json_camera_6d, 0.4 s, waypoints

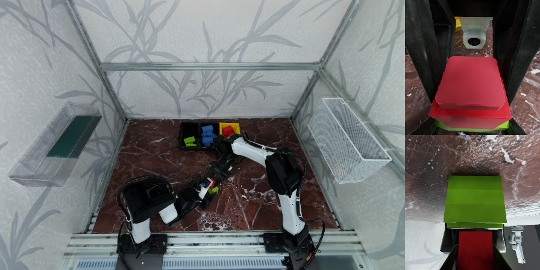R 46 225 837, -50 84 23, 71 54 -45, 31. L 34 266 869, 65 -24 72, 70 55 -45, 63. Camera 884, 0 -64 -77
{"right": {"position": [0.046, 0.225, 0.837], "rotation": [0.499, 0.061, 0.864, 0.709, 0.544, -0.448], "gripper": 0.031}, "left": {"position": [0.034, 0.266, 0.869], "rotation": [0.283, -0.801, -0.528, 0.705, 0.546, -0.452], "gripper": 0.063}}

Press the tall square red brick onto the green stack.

{"right": {"position": [0.046, 0.228, 0.841], "rotation": [0.502, 0.063, 0.863, 0.715, 0.531, -0.454], "gripper": 0.000}, "left": {"position": [0.033, 0.267, 0.870], "rotation": [0.287, -0.797, -0.532, 0.702, 0.553, -0.449], "gripper": 0.051}}
